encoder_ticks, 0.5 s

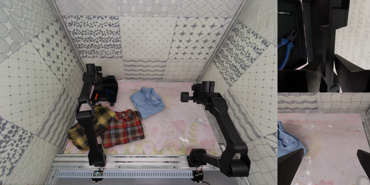R joints 1 71 73 -46 -1 1, 351 -295 269, 73 3 -68, 1 -100 -2, 86. L joints 9 121 113 -35 7 -83, 580 377 203, 74 -1 -67, 67 0 74, 18. Camera -115 61 868, 63 0 -78, 0 -100 1
2058,2854,2883,1529,2039,2060,86,2155,3427,3337,1654,2131,1101,18

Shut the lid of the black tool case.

2058,2854,2883,1529,2039,2060,86,2168,3339,3144,1600,2119,1127,13
